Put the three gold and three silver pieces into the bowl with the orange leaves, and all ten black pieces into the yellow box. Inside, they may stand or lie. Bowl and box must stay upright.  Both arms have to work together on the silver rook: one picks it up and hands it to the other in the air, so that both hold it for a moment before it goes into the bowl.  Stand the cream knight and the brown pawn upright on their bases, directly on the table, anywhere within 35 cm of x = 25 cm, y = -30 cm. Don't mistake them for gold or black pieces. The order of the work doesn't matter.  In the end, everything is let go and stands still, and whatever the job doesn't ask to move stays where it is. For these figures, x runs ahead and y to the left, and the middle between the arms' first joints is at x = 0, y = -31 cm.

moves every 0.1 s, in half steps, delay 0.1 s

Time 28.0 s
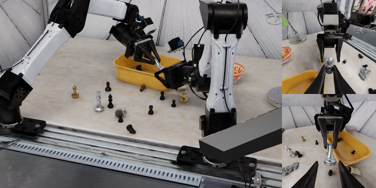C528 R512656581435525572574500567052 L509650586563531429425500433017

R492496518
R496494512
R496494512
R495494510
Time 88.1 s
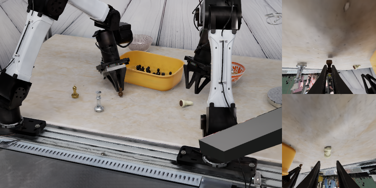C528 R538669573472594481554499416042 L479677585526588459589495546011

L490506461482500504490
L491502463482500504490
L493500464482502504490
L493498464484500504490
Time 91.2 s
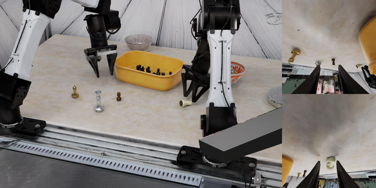C528 R536678575472595485551501414042 L463667599514593465594498534043

R498522482492500501500 L388448596532532518500
R498516484492500501500 L411454577524522513500
R499514485494500500500 L432462560518514508500
R499514485494500500500 L461476533510510505500
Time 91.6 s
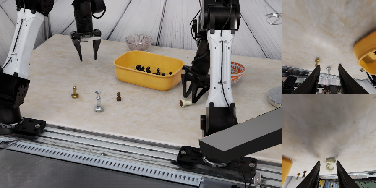C528 R536678575472595485551502414042 L447659616506598480597498524043

R499514485492500501500 L479488514504508505500
R499514485492500501500 L488494502501506504500
R499514485492500501500 L492496503
R499514485494500500500 L492496503
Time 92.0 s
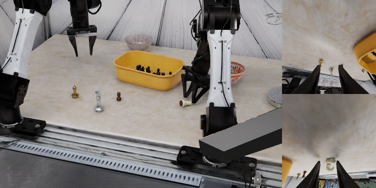C528 R536679575472595485551502414042 L446658617506598481598499522043

R499512485494500500500 L492496503
R499512485494502500500 L495496504
R499510485494500502500 L495496504
R500508487 L497498503
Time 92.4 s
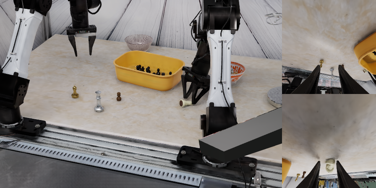C528 R536679574472594484551500414042 L445658618504598482598499520043

R500504494
hold
hold
hold
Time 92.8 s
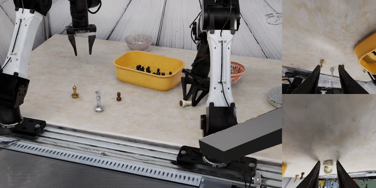C528 R536680573471594482551499414042 L445658618504598482598500520043

hold
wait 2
R500498500500500500460
R500498500500500500460
R500498500500500500478
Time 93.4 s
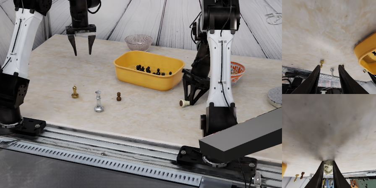C528 R536680573471594482551499414023 L445658618504598482598500520043

R500498500500500500478
R500498500500500500478
hold
R512476509507502489490
R525454516512504481490
R529444517525504463490
R532434518537502450490
R528438513547500441490
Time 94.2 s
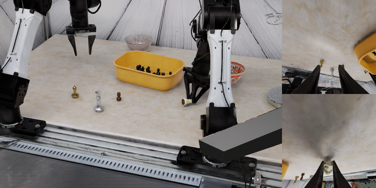C528 R538677573478596485551498414023 L445658618504598482598500520043

R529448515548500438490
R535460519550502437490
R539464524554504436490
R537462525556504437490
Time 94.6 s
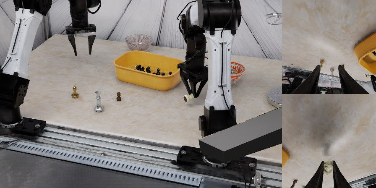C528 R539672569504600502555499416023 L445658618504598482598500520043

R536456530560504436490
R535452532562504437490
R535450532565504438490
R532448531566504440490
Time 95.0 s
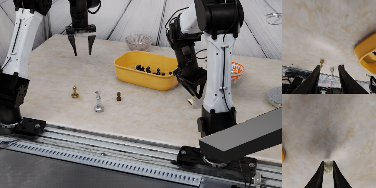C528 R541671566531593521559498419023 L445658618504598482598500520043

R530442532568504441490
R526442531570502441490
R525444527570502441490
R520440527573502444490
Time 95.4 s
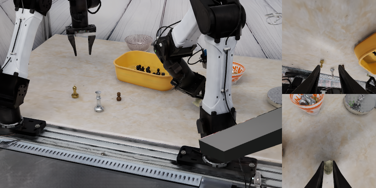C528 R544670565553575540563497422023 L445658618504598482598500520043

R516434528577502447490
R510422533585504452490
R503412533591506459490
R520450497567506457490
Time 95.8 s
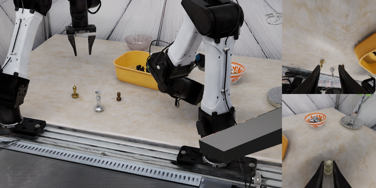C528 R546668565566546559566501425023 L445658618504598482598500520043

R537486461543506453490
R535498466528508466490
R516490490526508484490
R496470518532506499490
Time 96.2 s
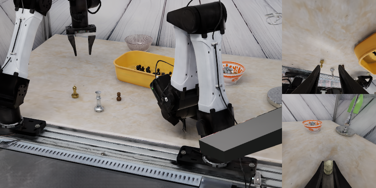C528 R552673558572525565568492427023 L445658618504598482598500520043

R495474517527506503490
R500478511522506503490
R502482506518508502490
R503486503515508501490
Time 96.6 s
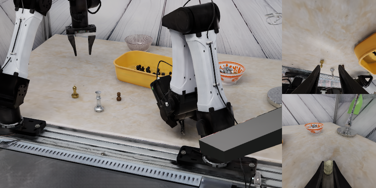C528 R551673560572521566568497427023 L445658618504598482598500520043

R503490503515508499490
R503492503513508500490
R503494503511506500490
R501494502509504501490
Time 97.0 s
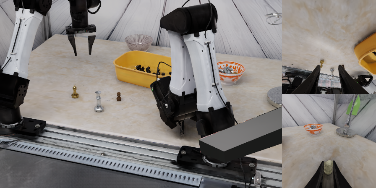C528 R551673560573519565567497426023 L445658618504598482598500520043

R501494502509502501490
R499494503507502502490
R499494503507502502490
R499494503507502502490
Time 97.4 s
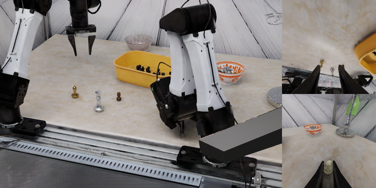C528 R551673560574519565567498425023 L445658618504598482598500520043

R499494503507502502490
R501494502507502502490
R501494502
R499496503
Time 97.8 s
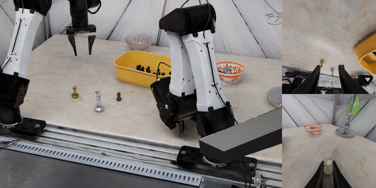C528 R551673560574518565566499425023 L445658618504598482598500520043

R501496502
R500496500
R500496500
R502496499
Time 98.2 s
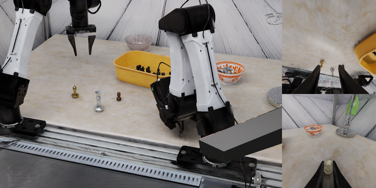C528 R551673560574518565566501425023 L445658618504598482598500520043

hold
hold
hold
hold
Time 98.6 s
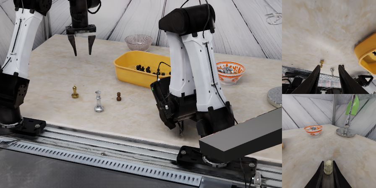C528 R551673560574517565566501425023 L445658618504598482598500520043

R502498499499500498534
R502498499499500498534
R502500499499500498528
R501500497
hold
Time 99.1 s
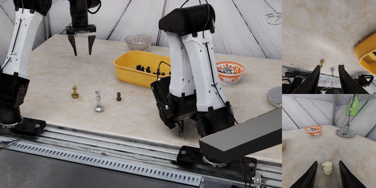C528 R551672560574517566566502425055 L445658618504598482598500520043

hold
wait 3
R477496472479496501500
R453490445458492500500
R389468457449472518490
